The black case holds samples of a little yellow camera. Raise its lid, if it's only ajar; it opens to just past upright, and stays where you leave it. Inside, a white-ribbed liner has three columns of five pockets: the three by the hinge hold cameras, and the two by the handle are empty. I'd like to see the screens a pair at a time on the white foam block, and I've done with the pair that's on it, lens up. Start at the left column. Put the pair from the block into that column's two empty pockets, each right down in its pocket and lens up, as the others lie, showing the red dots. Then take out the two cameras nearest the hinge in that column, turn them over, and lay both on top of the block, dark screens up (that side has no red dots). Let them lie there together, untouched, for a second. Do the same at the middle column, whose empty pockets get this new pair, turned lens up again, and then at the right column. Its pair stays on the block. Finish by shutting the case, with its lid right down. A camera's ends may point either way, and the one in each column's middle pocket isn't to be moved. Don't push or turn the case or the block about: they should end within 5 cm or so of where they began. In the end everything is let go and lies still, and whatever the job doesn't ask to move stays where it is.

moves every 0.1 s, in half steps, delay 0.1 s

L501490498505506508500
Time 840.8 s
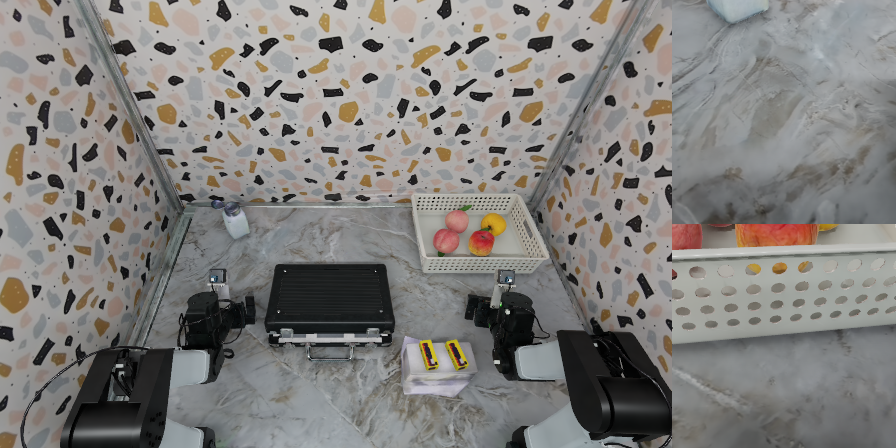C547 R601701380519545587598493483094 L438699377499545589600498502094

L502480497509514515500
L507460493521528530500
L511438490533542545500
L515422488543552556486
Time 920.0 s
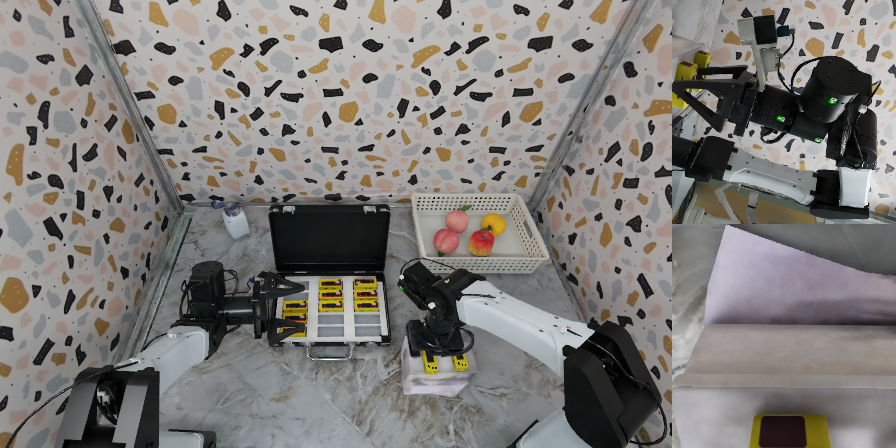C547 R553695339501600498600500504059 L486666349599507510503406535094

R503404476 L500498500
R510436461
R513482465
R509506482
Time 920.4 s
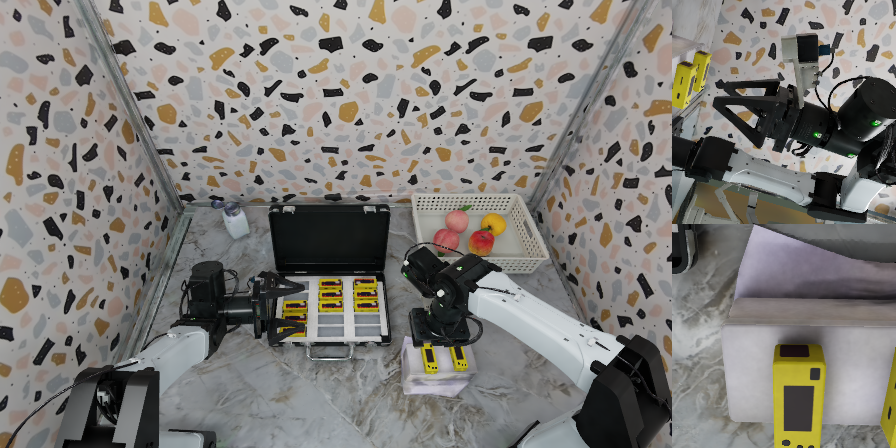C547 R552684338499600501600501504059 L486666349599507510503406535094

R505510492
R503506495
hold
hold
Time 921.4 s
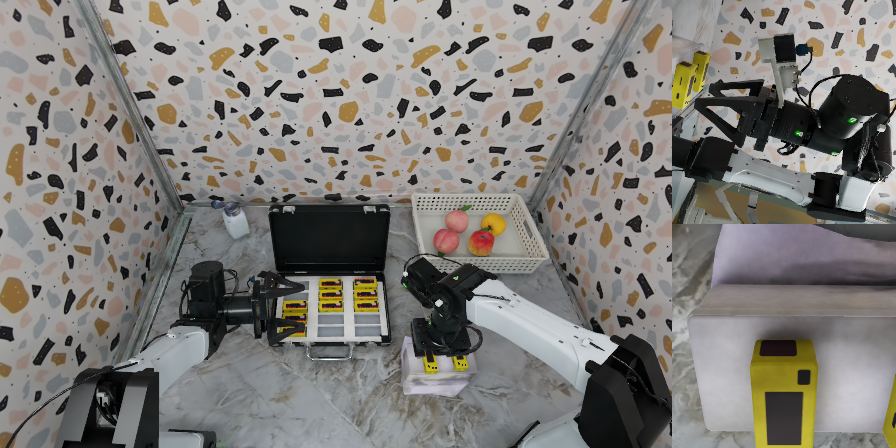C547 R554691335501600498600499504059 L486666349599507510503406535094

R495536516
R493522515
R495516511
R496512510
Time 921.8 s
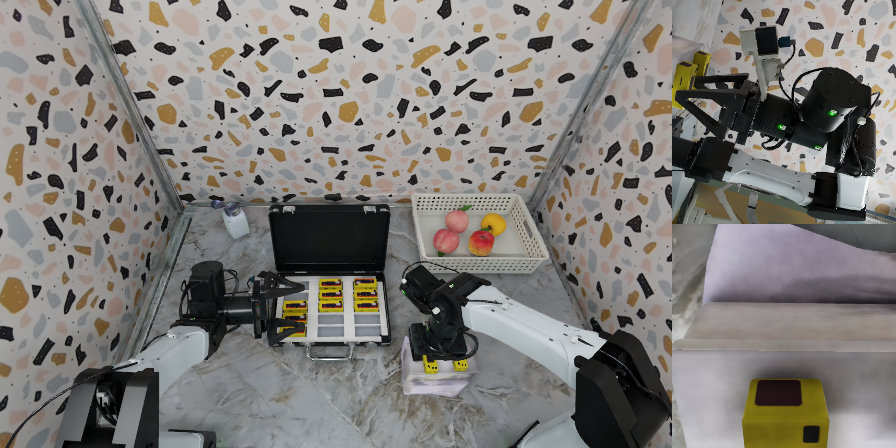C547 R554696336500600499600500504059 L486666349599507510503406535094

R500508507
R501508506
R502506504
R503506502
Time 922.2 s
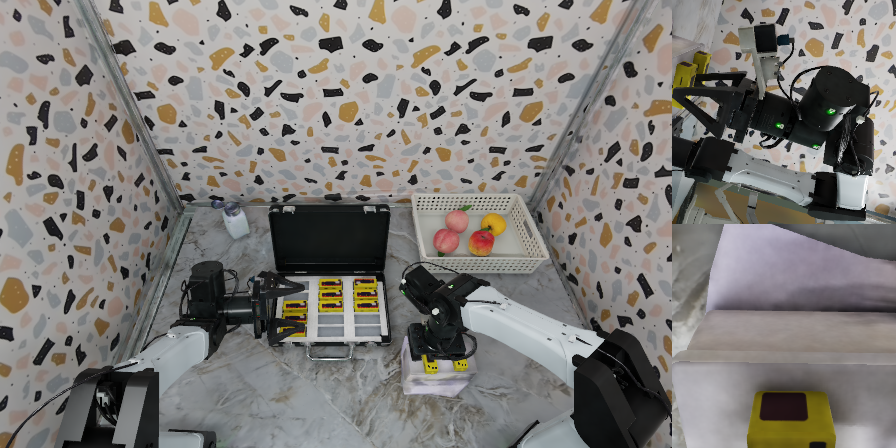C547 R553697337499600500600501504059 L486666349599507510503406535094

R502506501
R502506501498498499460
R502504501498498499460
R502502501498498499476
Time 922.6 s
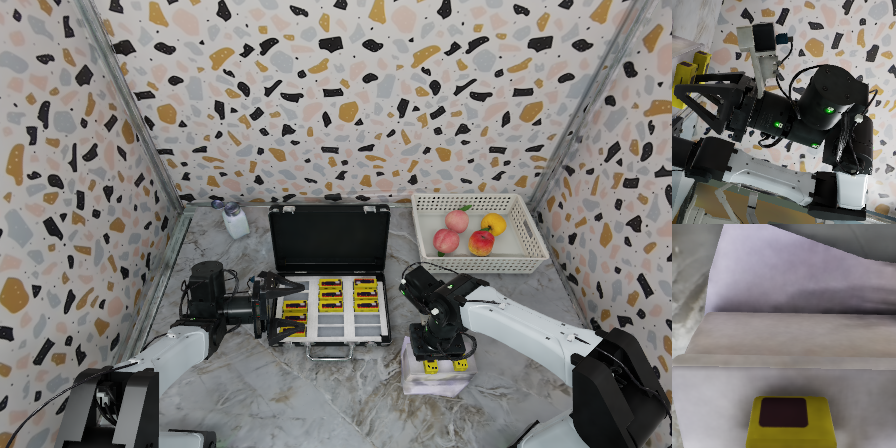C547 R553698337500600500600500504033 L486666349599507510503406535094

R500502500500498500493
R500502500500500500493
R500502500500500500493
R500482500
R500464500
R488432504507492511490
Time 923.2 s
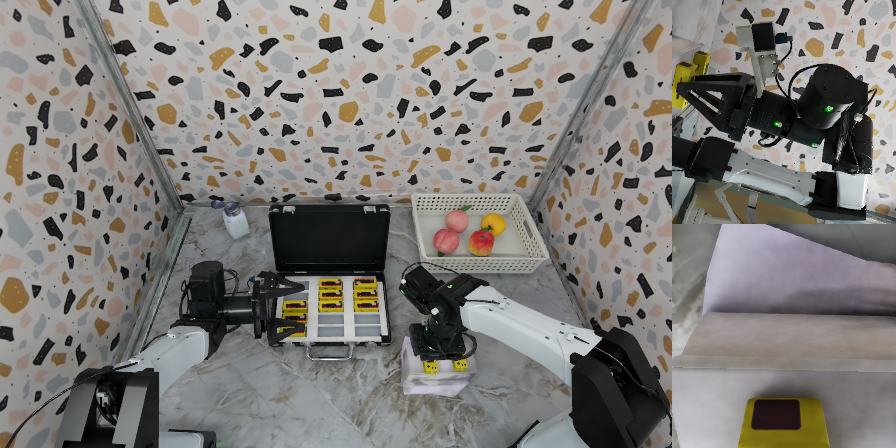C547 R554698337500600499600500505025 L486666349599507510503406535094

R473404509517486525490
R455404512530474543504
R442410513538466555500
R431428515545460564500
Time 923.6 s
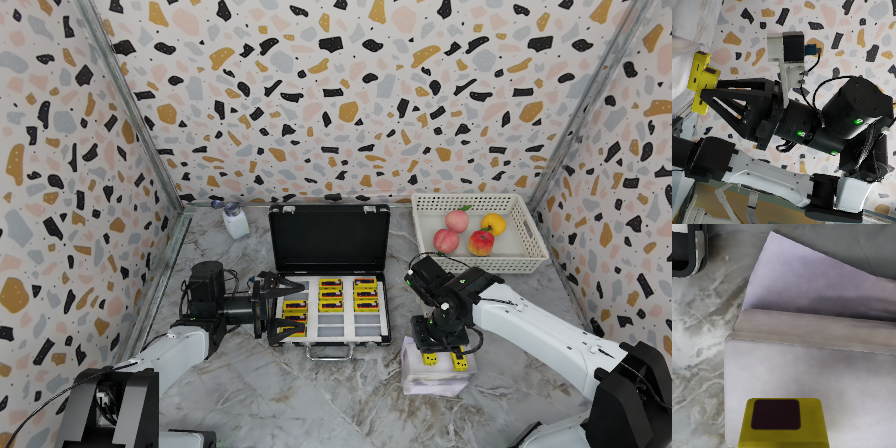C547 R551688338490599507599509513023 L486666349599507510503406535094

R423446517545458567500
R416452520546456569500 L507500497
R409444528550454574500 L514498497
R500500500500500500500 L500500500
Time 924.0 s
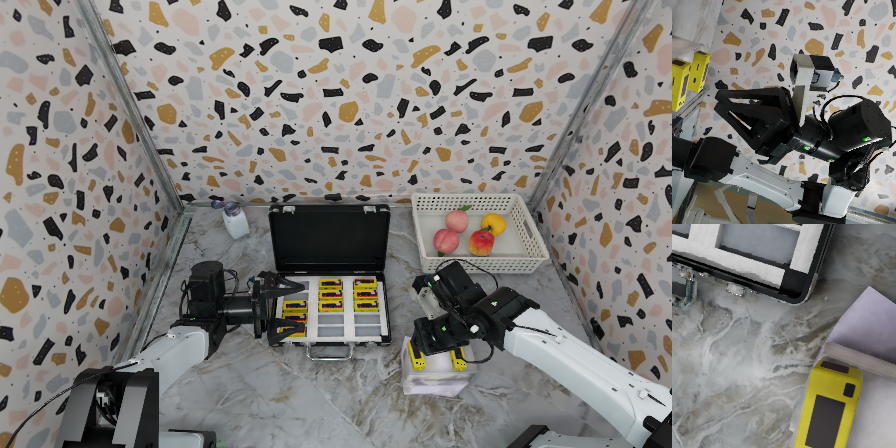C547 R544684339461590520589531533018 L486666349599507511503406535094

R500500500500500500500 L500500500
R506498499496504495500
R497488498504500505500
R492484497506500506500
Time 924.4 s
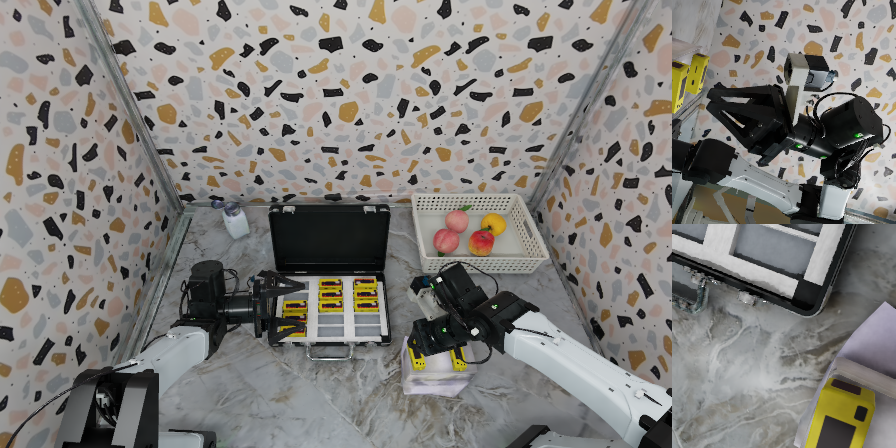C547 R543685340459589520588532535018 L487665349599507511503407535094

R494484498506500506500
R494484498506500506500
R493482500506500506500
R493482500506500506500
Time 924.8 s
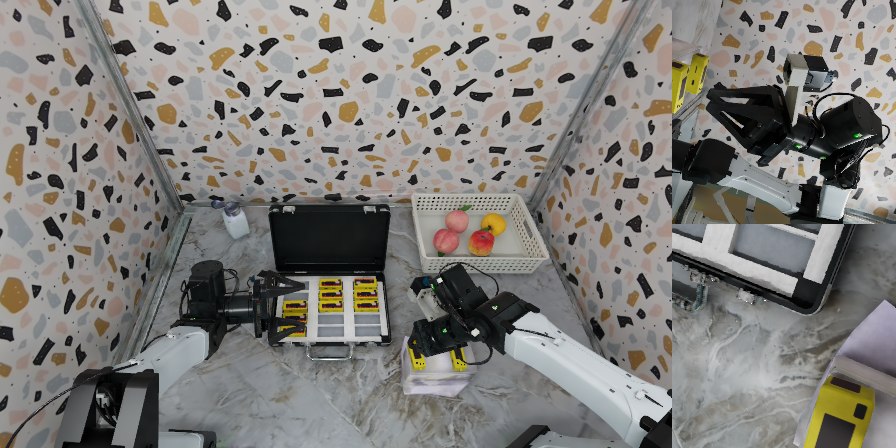C547 R544685339459589520588532535018 L487665349599507511503407535094

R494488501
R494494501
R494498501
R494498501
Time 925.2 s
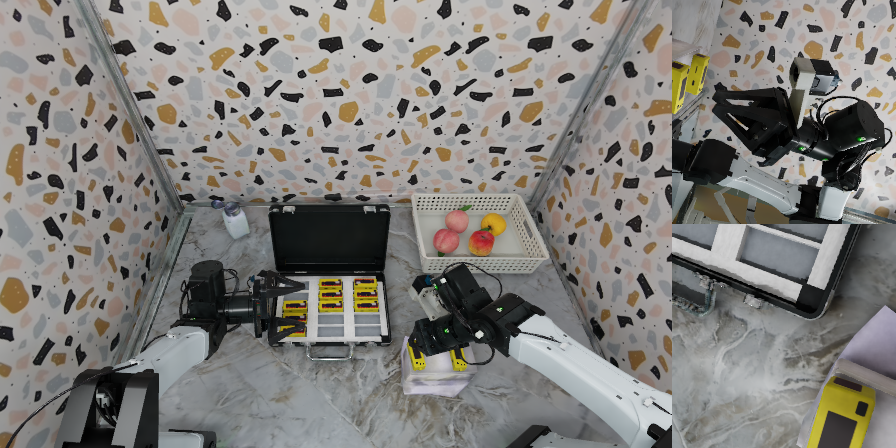C547 R543684340458588522588533535018 L487665349599507511503406535094

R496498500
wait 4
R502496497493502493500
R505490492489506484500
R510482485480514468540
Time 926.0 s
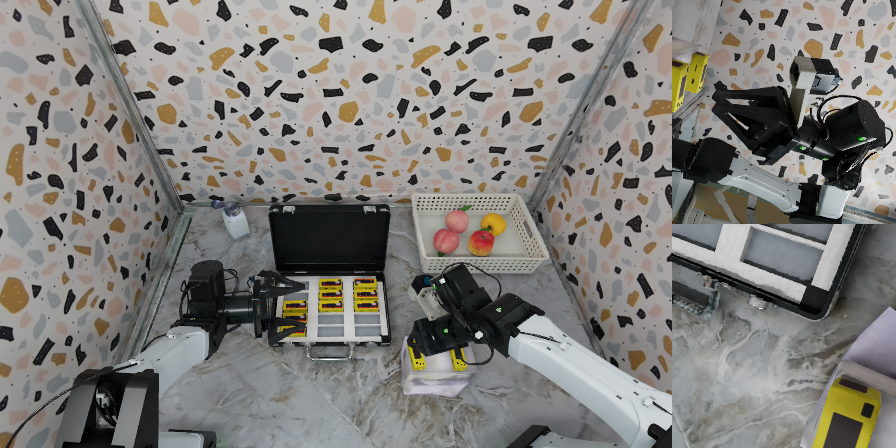C547 R543683339458588521588533535018 L487665349599507511503406535094

R520476480472522454540
R530482474468526446523 L498502499
R543490470465528443500
R549512472468526446500
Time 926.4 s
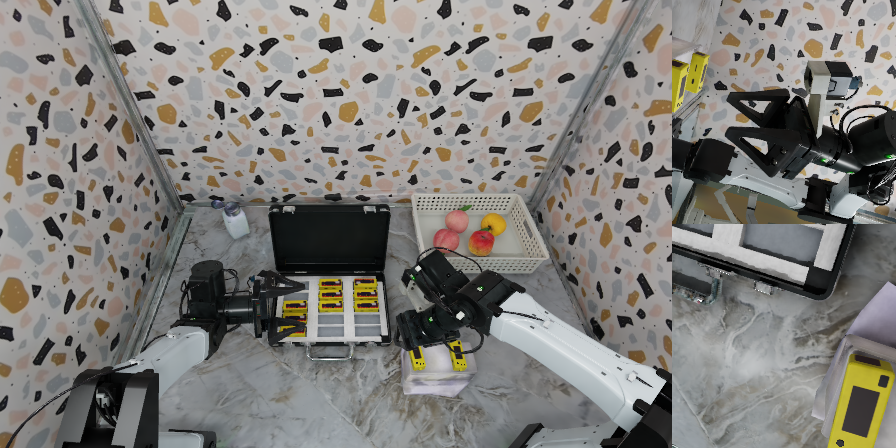C547 R540678338472595513593523527059 L487665349599507511503406535094

R548524476472524451500
R543532485481518462500 L499504497
R535530494487512473500 L499504497
R524518499495506482500
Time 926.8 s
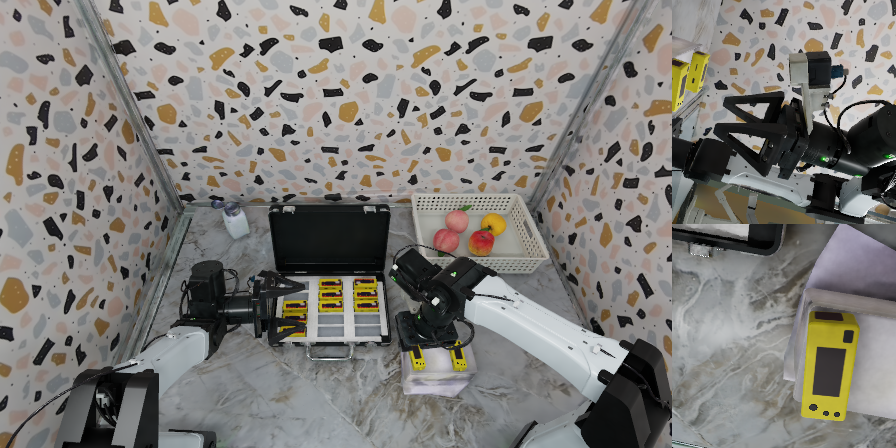C547 R543681336491600503598509516059 L487665349599507511503406535094

R522512500497504486500
R520508498497502486500
R520508498496502488500
R520508498496502488500
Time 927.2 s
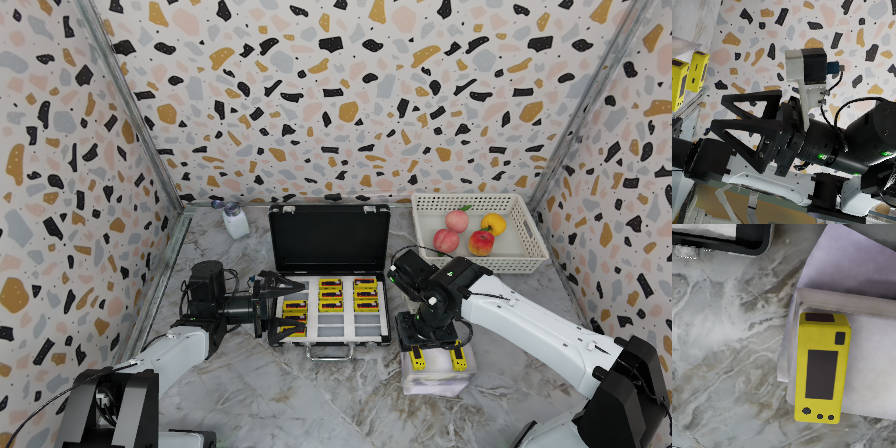C547 R544682336492600503599507515059 L487665349599507511503406534094

R518508497496502488500
R515506498496502491500
R511502498497502493500
R508500498
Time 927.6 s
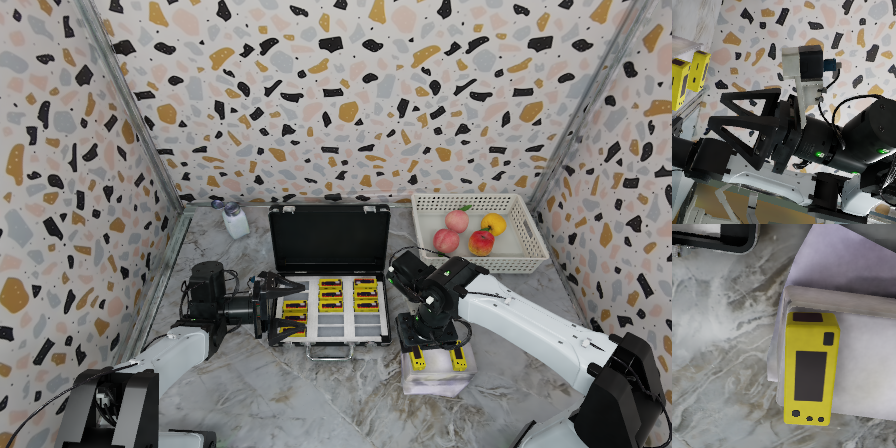C547 R545683336496600501599504514059 L487666349599507510503406535094

R503498499
hold
hold
hold
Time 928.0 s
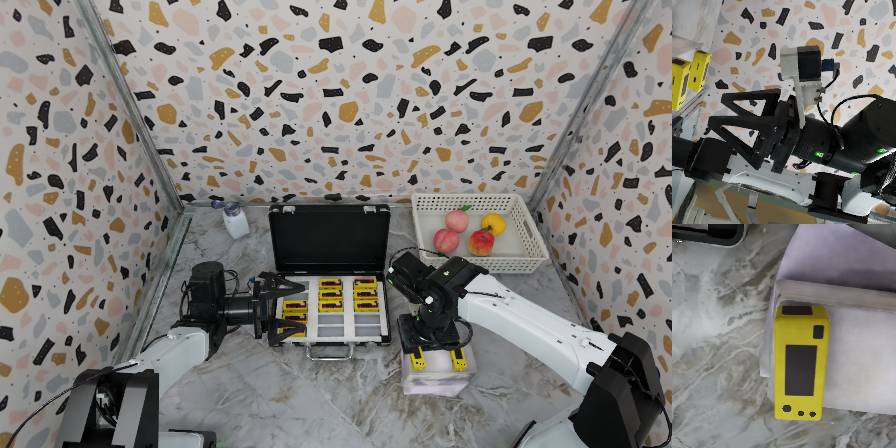C547 R546683335498600500599502514059 L487666349599507510503406535094

hold
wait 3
R501516506
R504530512499500497500
R505546515
